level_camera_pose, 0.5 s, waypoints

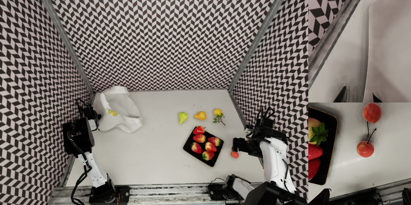R 448 747 279, 7 99 13, 96 -3 -28, 90. L -431 866 561, -29 71 64, 92 0 40, 30. Camera 889, -1 77 63, 100 2 0
R612687320507599513596497472090 L392717390471571564592500540030

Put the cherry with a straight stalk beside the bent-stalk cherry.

R611683318507599512596497473091 L395701380471571564592501540055
